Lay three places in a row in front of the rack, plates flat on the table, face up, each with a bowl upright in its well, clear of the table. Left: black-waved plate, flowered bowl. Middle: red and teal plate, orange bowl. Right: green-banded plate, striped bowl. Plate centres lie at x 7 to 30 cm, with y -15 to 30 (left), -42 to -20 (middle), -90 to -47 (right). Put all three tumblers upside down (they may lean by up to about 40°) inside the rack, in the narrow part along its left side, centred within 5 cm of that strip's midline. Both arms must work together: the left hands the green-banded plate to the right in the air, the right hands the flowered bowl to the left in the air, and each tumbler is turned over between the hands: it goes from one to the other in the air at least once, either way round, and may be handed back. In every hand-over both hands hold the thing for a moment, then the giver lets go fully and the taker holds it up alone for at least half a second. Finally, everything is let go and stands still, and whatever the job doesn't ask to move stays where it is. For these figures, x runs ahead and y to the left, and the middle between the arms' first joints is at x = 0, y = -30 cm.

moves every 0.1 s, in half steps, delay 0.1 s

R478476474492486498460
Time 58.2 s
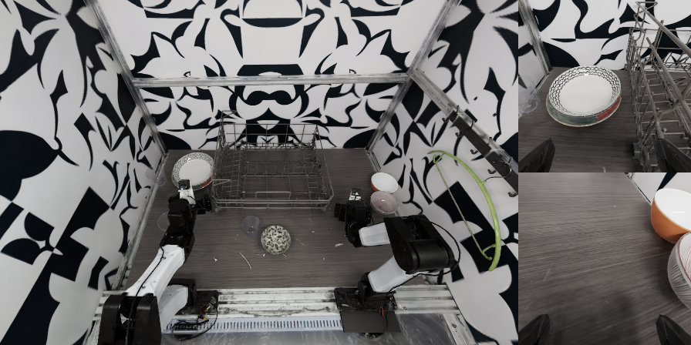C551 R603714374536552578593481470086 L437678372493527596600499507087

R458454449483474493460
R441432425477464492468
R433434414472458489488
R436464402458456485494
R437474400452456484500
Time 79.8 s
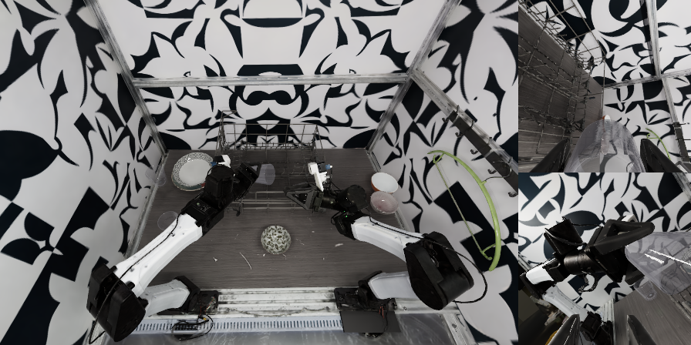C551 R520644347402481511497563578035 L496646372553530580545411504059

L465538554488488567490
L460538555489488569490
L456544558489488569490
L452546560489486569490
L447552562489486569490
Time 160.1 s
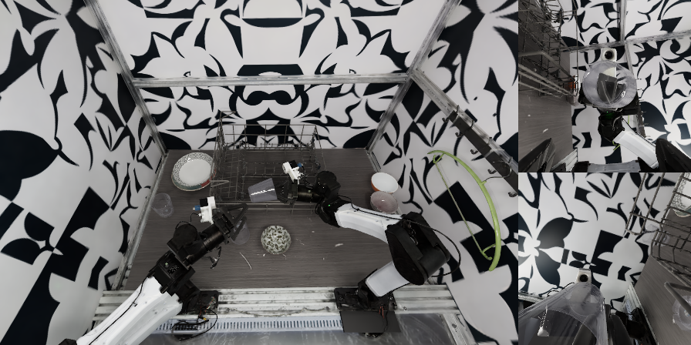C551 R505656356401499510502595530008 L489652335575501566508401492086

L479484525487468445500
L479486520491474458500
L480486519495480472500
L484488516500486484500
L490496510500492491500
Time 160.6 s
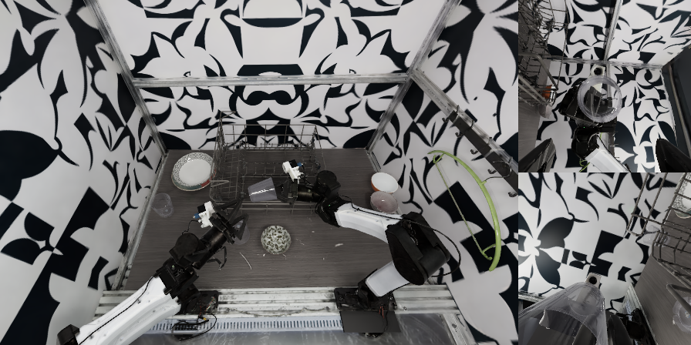C551 R505655356401498510502595531008 L487650337565489575484401499086

L495502509500494496500
L496506507
L499508506
L500508504
L501504503
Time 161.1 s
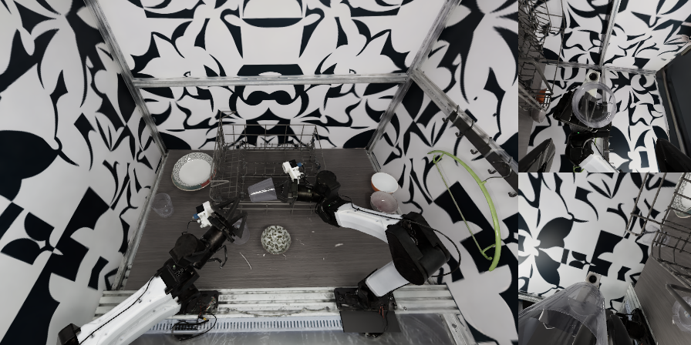C551 R505655356401499510502595531008 L486650338563487577481402499086

L500500500
hold
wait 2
L508504514
L517504530501498503500
L525506542
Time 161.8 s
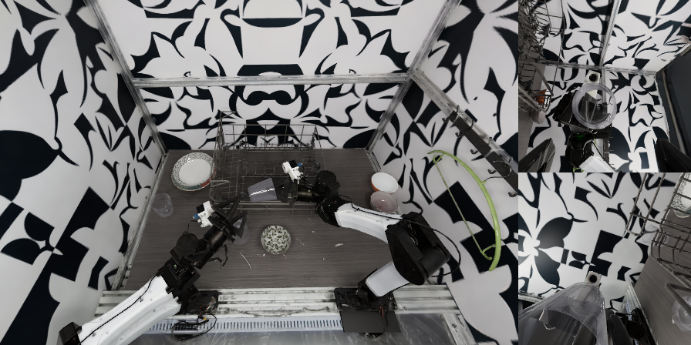C551 R505655356401499510502595531008 L487650339562488577482402499086

L526498544502498501500
L525478537506500497500
L526460531511502492500
L519448520512502491500
L519446515513502489500
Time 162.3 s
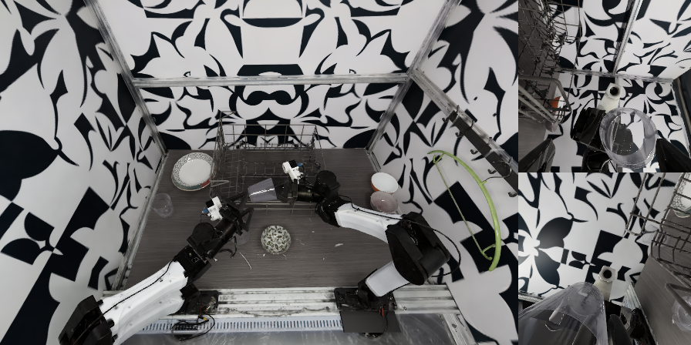C551 R505655357401499511502595531008 L492657348560496580487401504086

R497500494 L521452512511504492500
R495502488 L524456511510504494500
R495504488 L522452506511506492500
R495506484500494500492 L526456503510508494500
R493506480500492500492 L529458502510510494500
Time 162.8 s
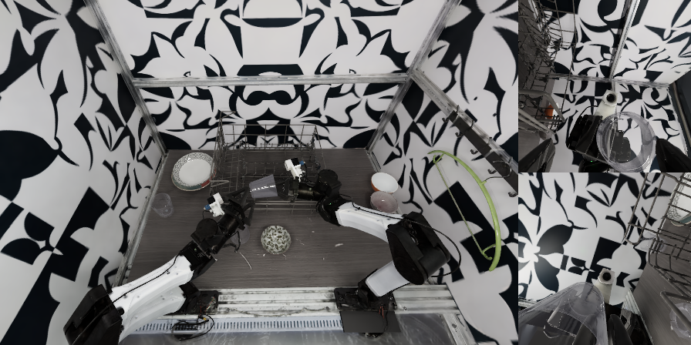C551 R506655359401498515503595531008 L492656352557493582486401502086

R492506477500490500492 L535460503507510495500
R490508476498490499492 L536460502509512496500
R490510474498488499492 L533464498506512497500
R492510477499490497492 L529474493505512498500
R499508490 L520484493503510502500
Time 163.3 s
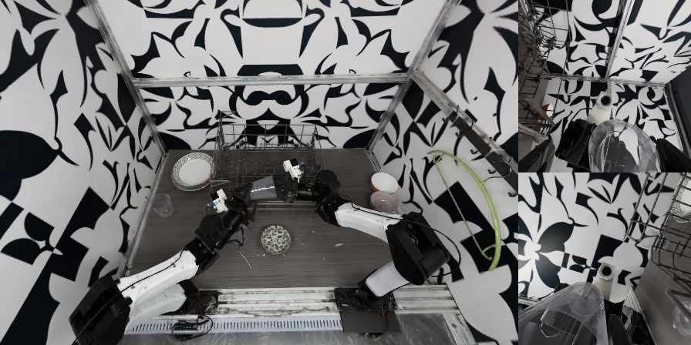C551 R505654357401498511502595531008 L495653354557490581483401500086

R507506504 L515486494503508502478
R508506509 L514486496503506502478
R507502508 L514490496501506503487
R504498509 L513498498500506504500
R504498509 L508500498
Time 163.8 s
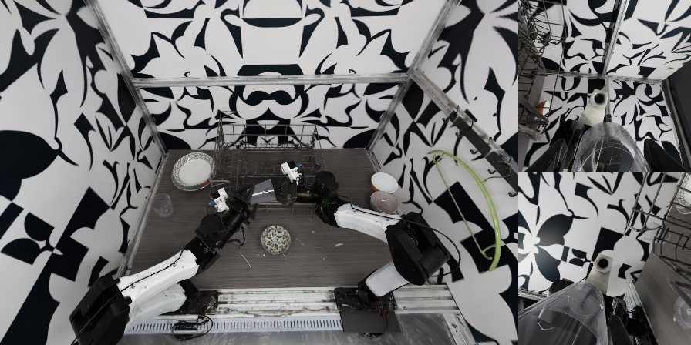C551 R504656355400499508502595531008 L497651353559489580483402499065

R503498506 L505502498
R503498506 L503502499499500502460
R503498506 L503502499499500502460
R502496505 L501506498499500502460
R502496505 L501506498499500502460
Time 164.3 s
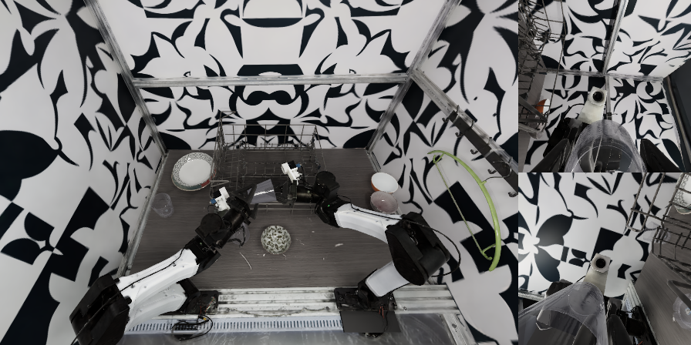C551 R505656355400499509502595531008 L497651353560489579483401499059

R502496505 L501506498499500502460
R502496505 L501506498
R503496504 L501506498
R503496504 L501504498
R501496503 L501506498
R500496504 L500504500
R501496503 L501504498
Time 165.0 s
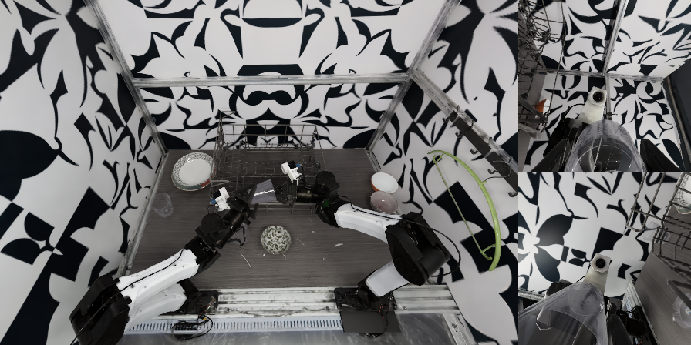C551 R505656355400499509502595531008 L497651353560489579483401499059

R501496503 L500504500
R501496503 L500504500
R501496503 L501504498
R501496503 L500504500
R501496503 L500504500
R501496503 L500504500
R501496503 L500504500
R501496503 L500504500
R501496503 L500504500
R501498503 L500504500
R501498503 L500504500
R501498503 L500504500
R501498503 L500504500
R501498503 L500506500
R501498503 L500506500
R501498503499500502528 L500506500
R500498504499500502528 L502506501
R501500503500500500521
R494506485500490500500 L496484503504498493490
R494506485500490500500 L496484503504498493490
R494506485501490498500 L496486503504498493490
R525508484499492497500 L496486503504498493490
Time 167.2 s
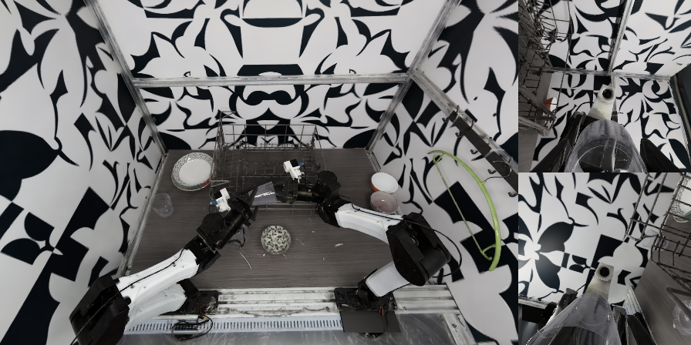C551 R505655357401498513502595531035 L498653353561492579487401501059

R554510482499492497500 L496486503504498493490
R565512482499492497500 L495486502503498495490
R574512475500492496500 L493486501503498495490
R573518468498488495500 L493484501503498495490
R568524465496488491500 L496484500503498495490
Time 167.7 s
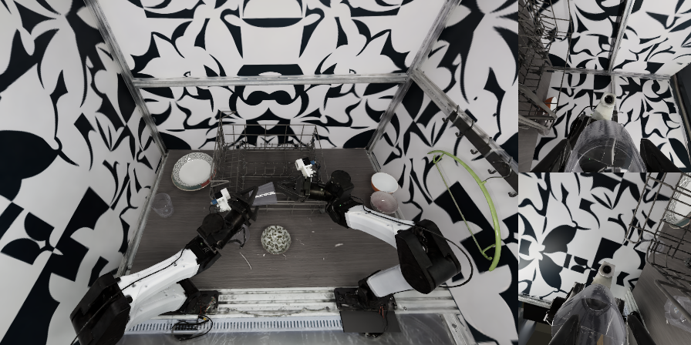C551 R517653358401497516502594534035 L498653353562492578486401501059

R540528465503486479500 L491484516501498510490
R511532460508484465500 L484484532499496527490
R494538462513486457500 L481484547497496542490
R487538465516488452500 L484484548497498551490
R486550464513490448500 L489500544493500558490
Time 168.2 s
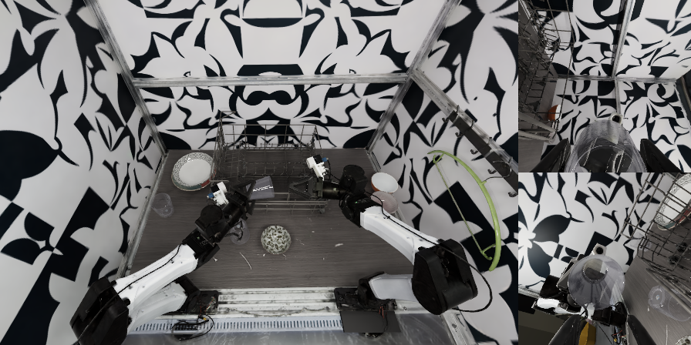C551 R524650355401507515513588545035 L495650358559497581495400500059

R486558467511492444500 L492520543489500565490
R489562466512494442500 L491532545485500567490
R493558464514496443500 L486532545485500567490
R489562462514496443500 L482528545485500567490
R487564463515496444500 L478522543486500566490
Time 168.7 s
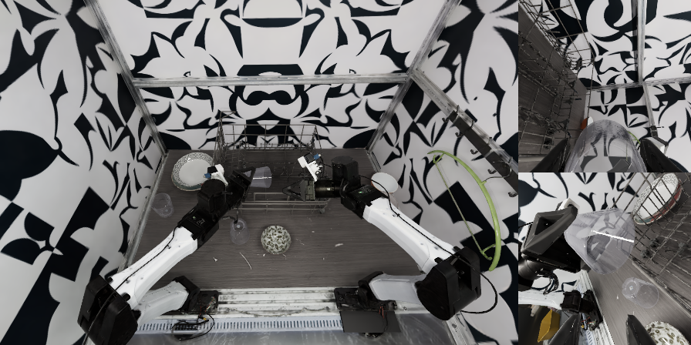C551 R520652353407532517536572559035 L493647368554518582527404504059

R477572464517496445500 L476522542486500566490
R470580467518498444500 L474524543486498566490
R461592471517498445500 L473524540487498564490
R457598478516500447500 L469522540488496562490
R469588490511502456500 L468520528489496551490
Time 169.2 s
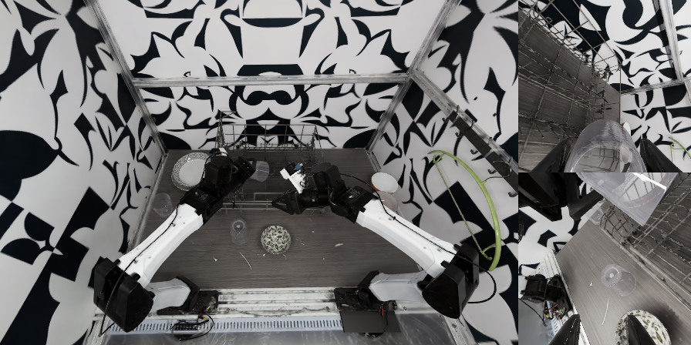C551 R512660346419554522551549571035 L491647377545539581557419508059

R469588490509502459500 L467518525490494547490
R463584488510502462500 L467516525491494545490
R455588486512502463500 L469512531491494545490
R445588483513500464540 L466510531492494546490
R447584488515500465540 L465510529492494546490
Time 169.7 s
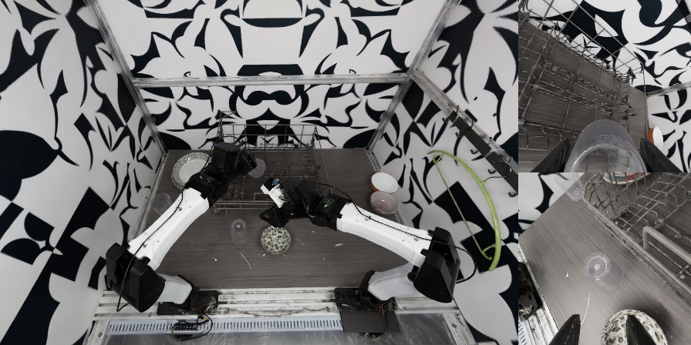C551 R503674343433568528560530574044 L489647384533551580575434511059

R446580490517500466532 L464510528492494546490
R464558496514500476512 L469510519493494537490
R463560493514500476506 L468512521493494537490
R460564489513500473500 L466512524492492539490
R448576487516500468500 L466508531492492543490
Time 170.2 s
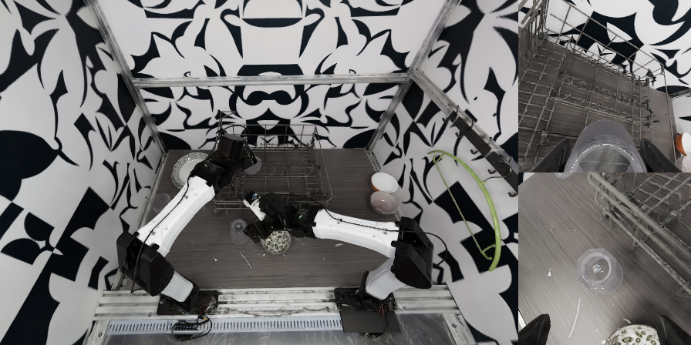C551 R493685341444575535564512576085 L486647389522557579586450513059

R461568483508498473500 L468510524492492535490
R487548490505500480500 L464520532490492542490
R504526497501500487500 L457526544489492551490
R507518499500500491500 L454534566490492559490
R507520495498500492500 L451548571488492562490
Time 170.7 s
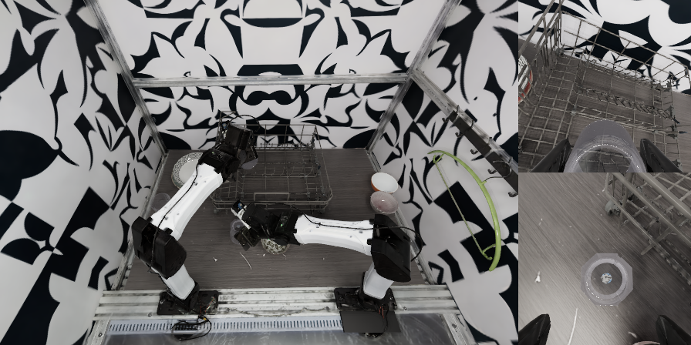C551 R486692339451577540564501577085 L484648397508561579594468515059

R508524493496498491500 L455544548488492550490
R507524492496498491500 L456544549490494547490
R507524492496498491500 L455540551492494546490
R507520492496498491500 L458536559493494544490
R506512494497498494500 L458546563492492546490
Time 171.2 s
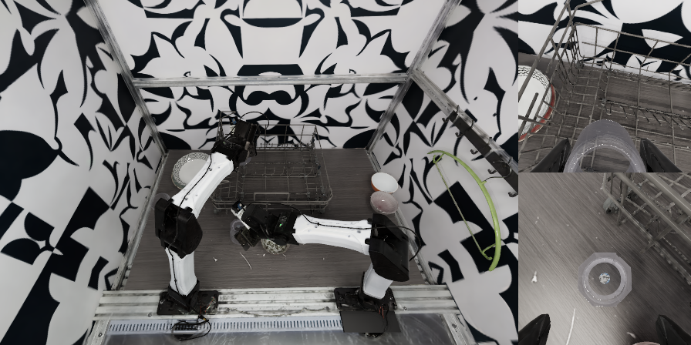C551 R487693340453579540564500577085 L480656409491564576598493518059

R503502495 L458552566492492546490
L458548562493492544490
R497496498 L458548563493492544490
R497498498 L457546568494492543490
L460540563496494539490
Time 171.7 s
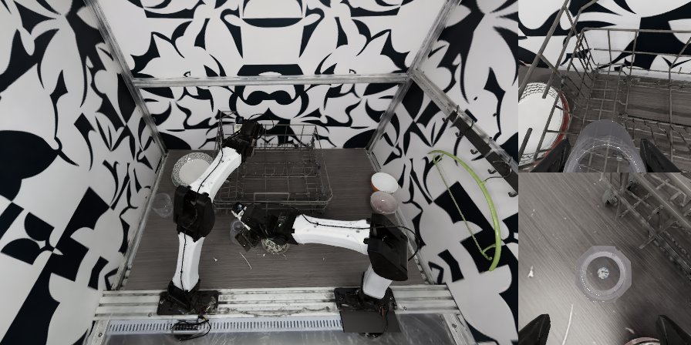C551 R488694339454580539564499577085 L477666423475562574597515520059

L458540554495494534490
L459538544496494528490
L463530541497494521490
L467522530499494518490
L472518525498494515490
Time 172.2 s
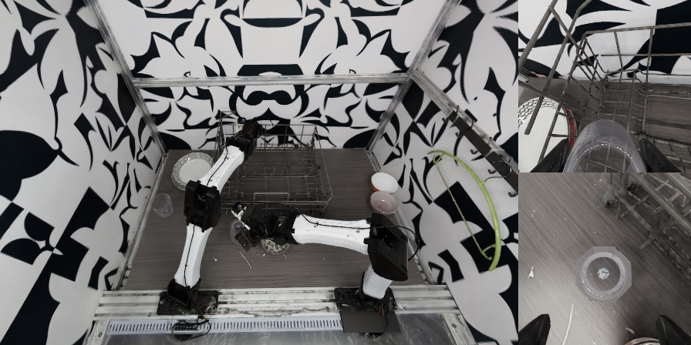C551 R488694339454580539564499577085 L473674433467560573594528520059

L473518519498496512490
L475518520499496511490
L472522517497496510490
L475522516498494508490
L478524515498496508490
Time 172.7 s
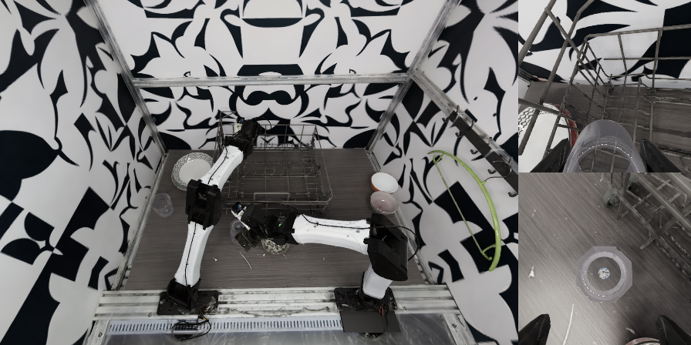C551 R488694339454580539564499577085 L470677436465558573593530521059

L480522516498496508490
L480520514498496508490
L482518511496496507490
L485516506496496507490
L486510504496496507490
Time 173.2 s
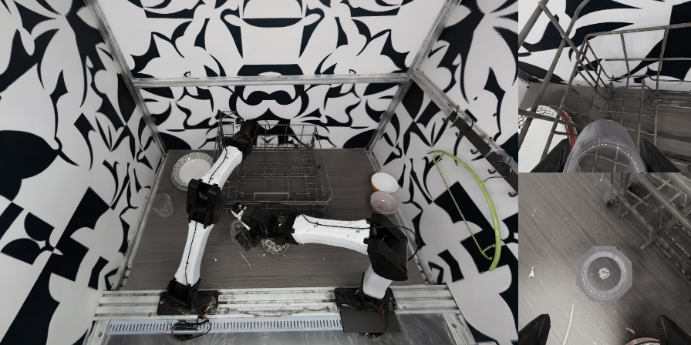C551 R488694339454580539564499577085 L469679439464558573593530521059

L486510501496496507490
L486510501496496507490
L485514498494496506490
L488512498494498506490
L490508497495498504490
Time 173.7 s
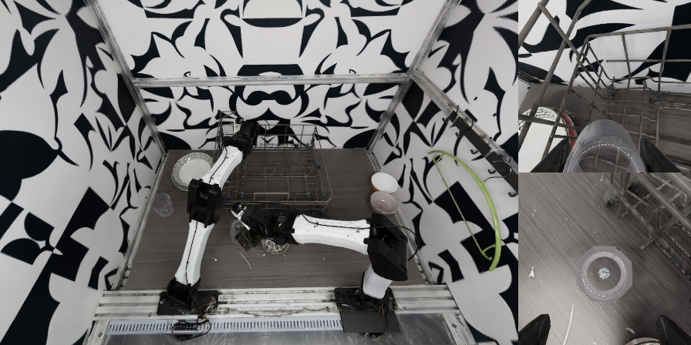C551 R488694339454580539564499577085 L468679439463558573592531522059

L496502495
hold
hold
hold
hold
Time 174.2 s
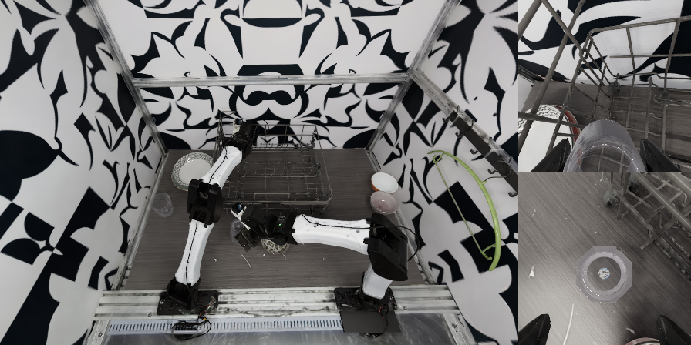C551 R488694339454580539564499577085 L467680439461558571592534522059

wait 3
R490514510 L502508501
R480528519 L499520502502500497490
R470538525 L498526503501502494490
R465534529 L499526502501502494490
R466520531503500506500 L498510503505502491490
R466510531504500509500 L499500506507502488490
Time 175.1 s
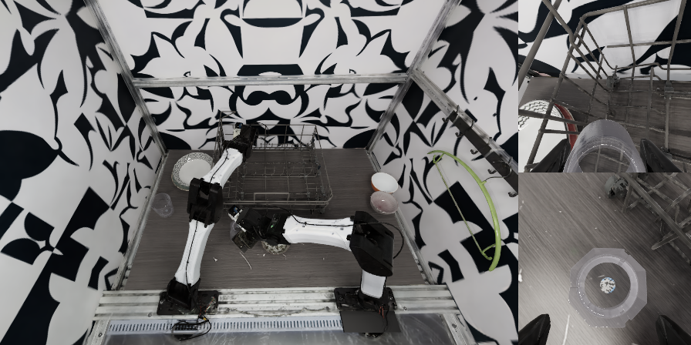C551 R484703341456582537564499577085 L467686438461560570591535521059

R471508527505500507500 L500498504508502486490
R472510525503498506500 L500492504508502486490
R473512524503498506500 L500488504509502484490
R475512525 L502482505510502483490
R482504520 L502480505510502483490
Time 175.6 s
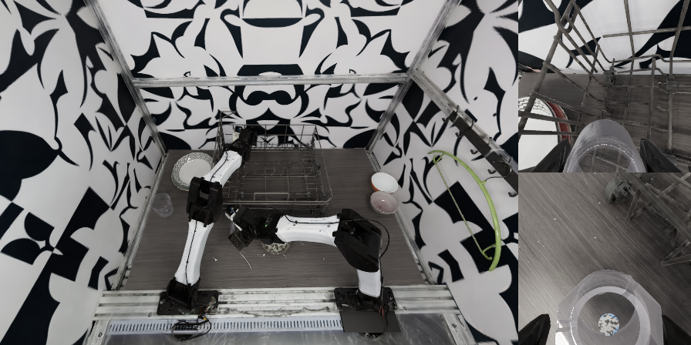C551 R480709344455581538563499577085 L466692439462562569592533520059

R487494515 L503478504510502483490
R490486513503500504489 L501476503510502483490
R491486511503500504489 L502474501510502483490
R494486510503500502494 L502476501510504483490
R495490509 L503480502509504484490
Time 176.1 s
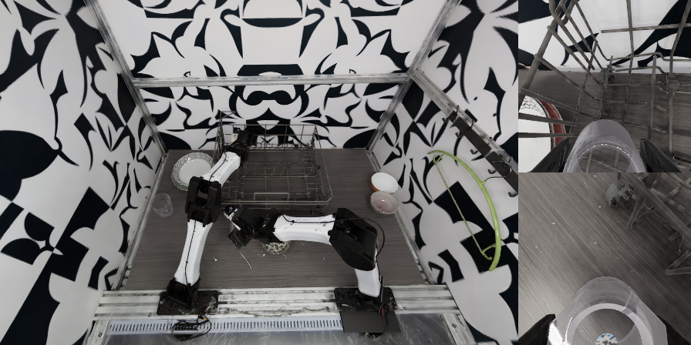C551 R478709346454580538563500577075 L465694439465563570593529520059

R498492508 L504482500507504483490
R499496506 L504486500507504483490
R503500504500502500460 L505490498505504482490
R502502501500500500460 L505492498505504482490
R500502500500500500460 L506496497504504484490
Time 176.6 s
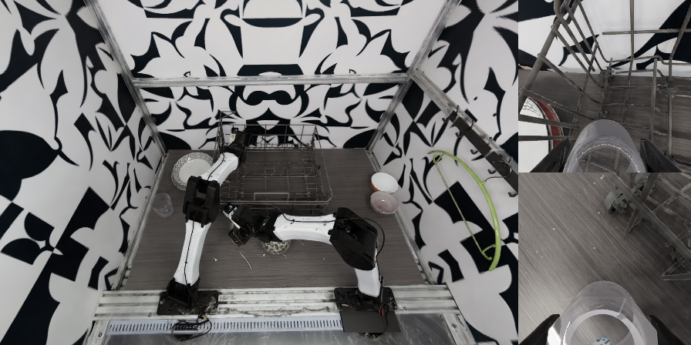C551 R478708347453579539563499578068 L465694440468562571595525521059

R501502498500500500460 L506498497503504483490
R500486500500500500460 L507498495502504485490
R500472500 L507496495501504487490
R500450500 L507498495500504488490
R498436499 L507496495501504489490
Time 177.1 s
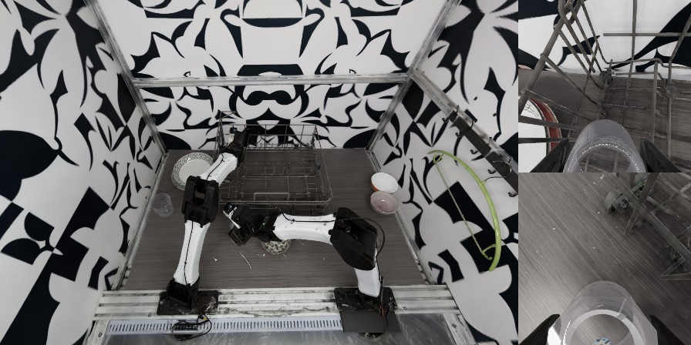C551 R478708347454580539563499578068 L464694440469562572595522522059

R499430497 L507496495501504489490
R502430497 L507496495500504491490
R505434496 L509496496498504495490
R506434494 L509496496
R504436493 L505496496
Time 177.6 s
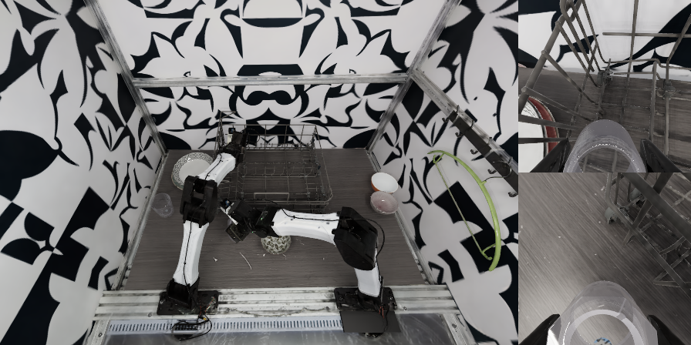C551 R477702347455581538563499577068 L464694440472563572596518521059

R504436493 L502496497
R503434495503500506490 L499496497
R501432494503500506490 L497496496
R501432494503500506490 L499498497
R500438496503500506490 L498496499
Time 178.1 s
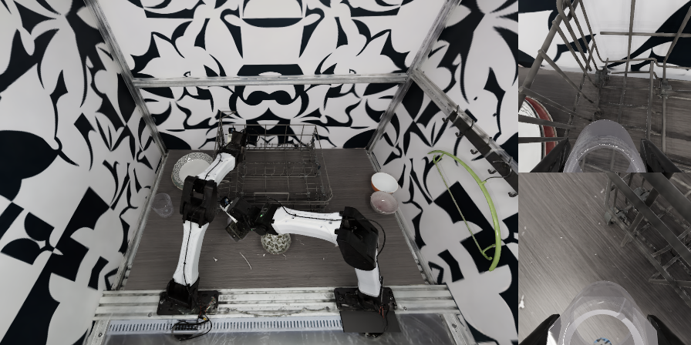C551 R477698347456582537563499577068 L465694439474564572597517520059

R501446494503500506490
R504452493503500506490
R504454493503500506490
R501452494504500509490
R500456496504500509490
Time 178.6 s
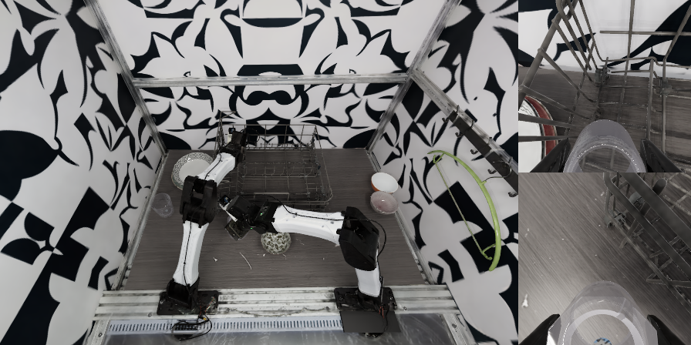C551 R477696347456582537563499577068 L465694439474564572597517520059

R499470497503500506490
R501492498
R500508500
R500512500
R500512500
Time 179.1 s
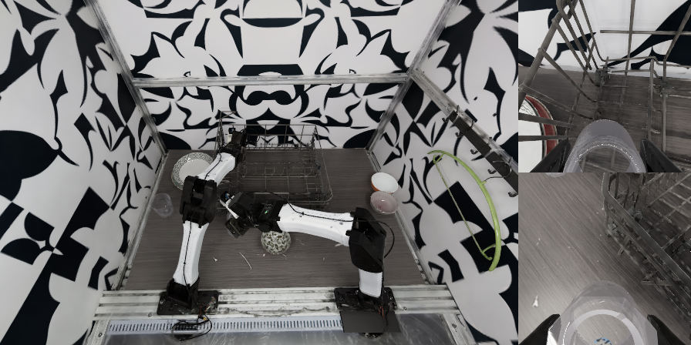C551 R477690347453579539563500577068 L464694439474565572597517520059

R500510500
R500512500 L501496503
R500510500 L501496503
R500510500 L501496503
R500510500 L501496503
R500510500 L501496503
R500510500 L501496503
R500510500 L501498503
R500510500 L501498503
R500508500 L501498503
R500506500 L501498503
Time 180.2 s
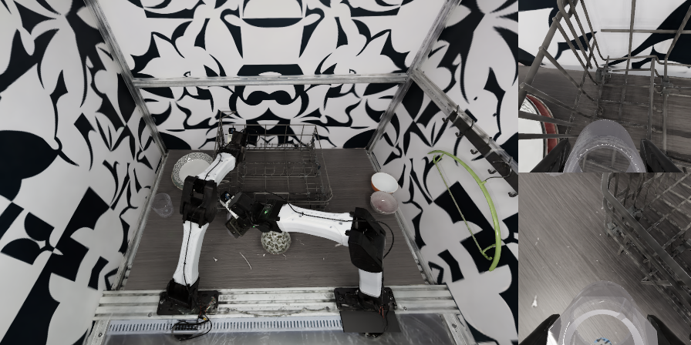C551 R477690347453579539563499577068 L464694439473565572596518520059

hold
hold
hold
hold
hold
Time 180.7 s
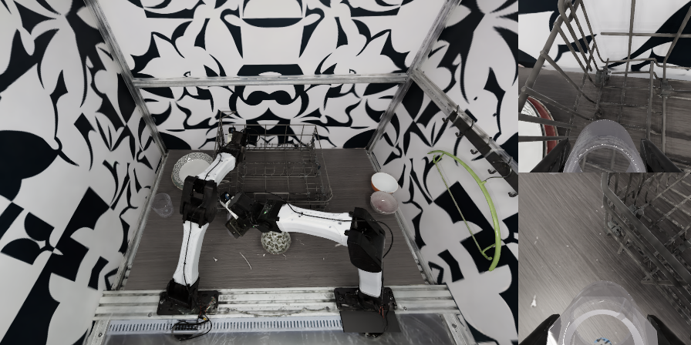C551 R477691347453579539563499577068 L465694439474564572596517520059

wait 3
L503504499
L507508499
L507508499
L504508500
L502508501500500500517
L499508502500500500517
L497508501500500500515
L498512499
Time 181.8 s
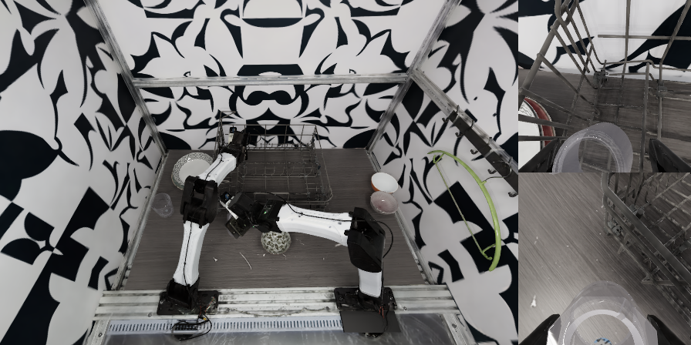C551 R477691347453579539563499577068 L466693440474563573597517520074

L497512496
L499512497
L499510497
L498506499
L500504500
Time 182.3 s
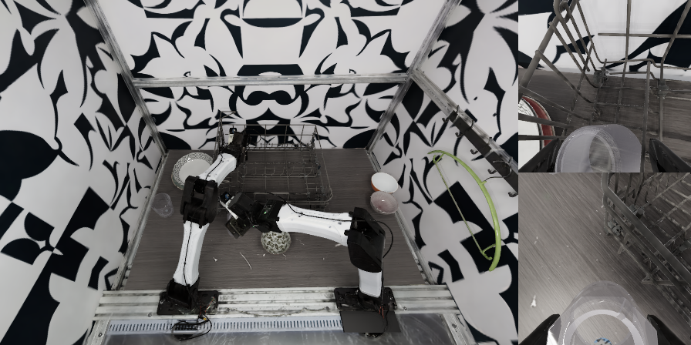C551 R477691347453579539563499577068 L465694439474563573596517520074

hold
L507490483
L512476466
L519460451
L528440447
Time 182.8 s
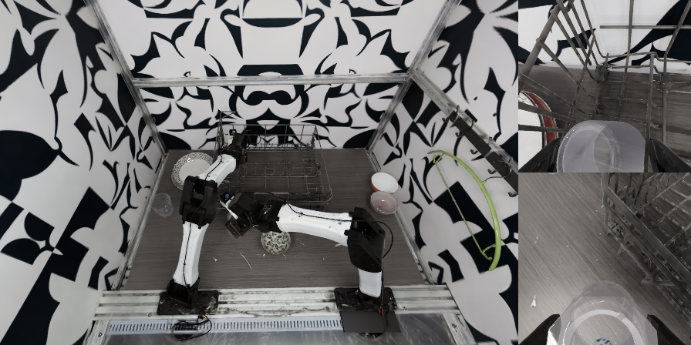C551 R477691347453579539563499577068 L465695437473564572596518520074

L530422443503500495500
L527420440503498495500
L515444453
L509448455498496495500
L508448457495496493500
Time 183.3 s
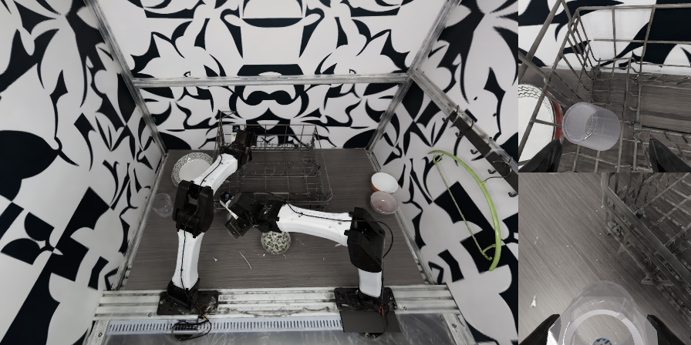C551 R477691347453579539563499577068 L472681428477562575597514518074

L514438451494496490500
L514444459496498491500
L519426462500498488466
L517418461501500487466
L520408456500500484482
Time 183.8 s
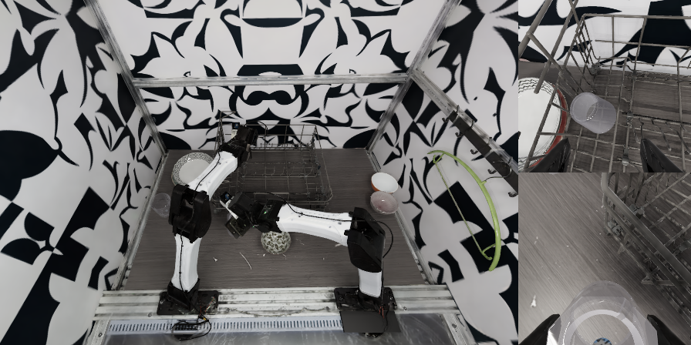C551 R477691347453579539563499577068 L474672422479564574598510519050

L517426461501500487500
L507422463499498490500
L496426463494496494500
L488418461493494496500
L489444466492494498500
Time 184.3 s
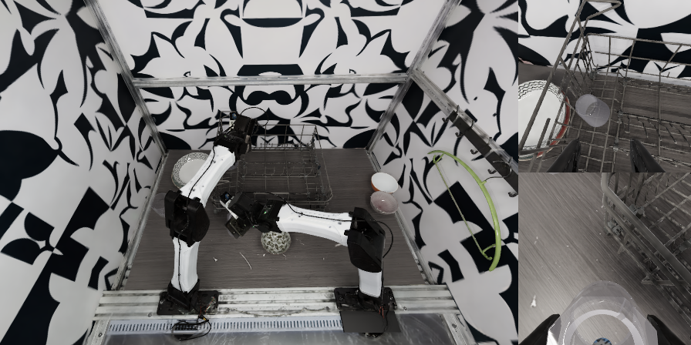C551 R477691347453579539563499577068 L475655417482563576598503520041

R508472498496500500490 L466484463485494503500
R515442494493500501490 L443514459477492508500
R521414491487500502490 L423510457476492510500
R517412491491500504490 L432498462483492506500
R525402491490500506490 L429498455485496503500
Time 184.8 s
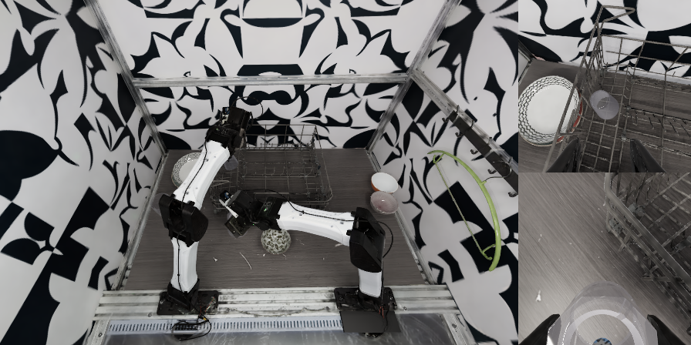C551 R477687346454581536563501578068 L469649412479567571597505524041

R535396490488500505490 L434506447484500500500
R540380490487500507490 L428516441482504499500
R534392489489500508490 L444510457488502498500
R538392494491500508490 L447510459489504496500
R542396498492500507490 L449516460487506495500
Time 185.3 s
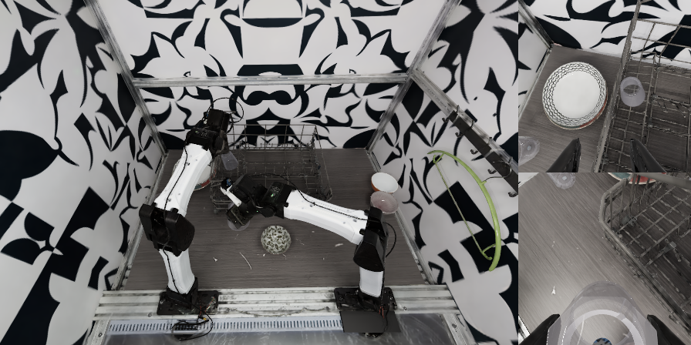C551 R480673347452582533563506577068 L454650403476572565596507527041

R547392506492500509490 L438524451485508494500
R541410505495500509490 L450514463490506494500
R542420515500498509490 L453510462492506493500
R542420524503498511490 L454510463492508493500
R542406540508498518490 L443520454488508493500
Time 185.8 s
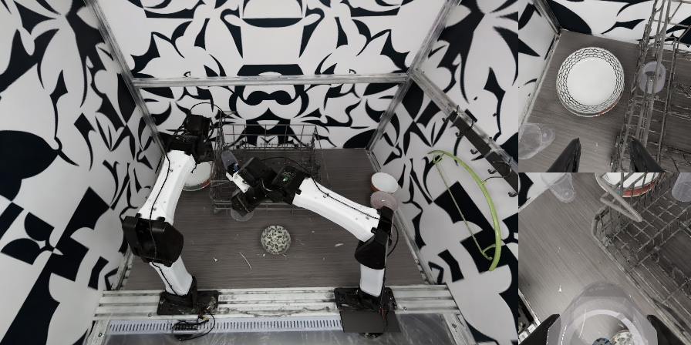C551 R485661351450581532565510576068 L442653395479577560596507526041

R535414531509498517490 L454514467490506494500
R532420536513498519490 L457516467490508494500
R528420543517496523490 L457526462488510493500
R528416560522498526490 L447538452483508493500
R526420556520500525490 L454526463488506493500
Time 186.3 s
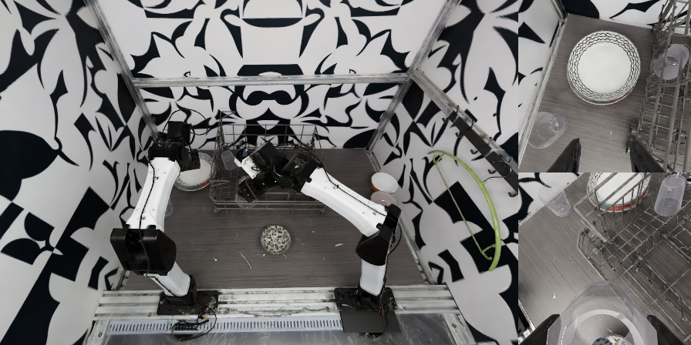C551 R490654361446576535565512575068 L430657387481582555597505525041

R518430558520500525490 L461530467489506496500
R511442559520498525490 L462540465485508494500
R509448569522498526490 L454554460482506495500
R510452556518498521490 L461538471487504495500
R503466559516500520490 L468546475489504496500
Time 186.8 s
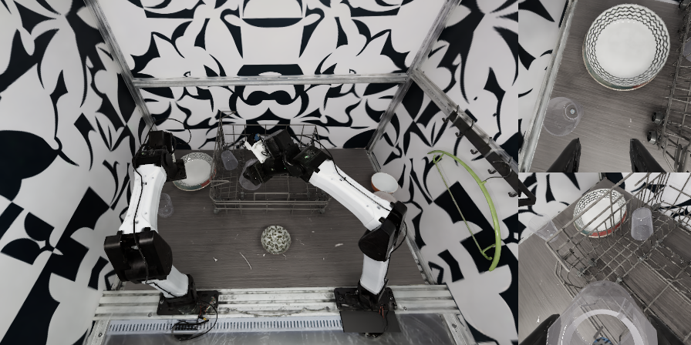C551 R495650376440567545568512573068 L418665380482587547596506526041

R491486561513498519490 L472552480488506498500
R485506572509498517490 L467570477485504498500
R488512562507500513490 L471552486489502499500
R481522558505500512490 L472556489489500499500
R471516552507498516490 L470562492488500498500
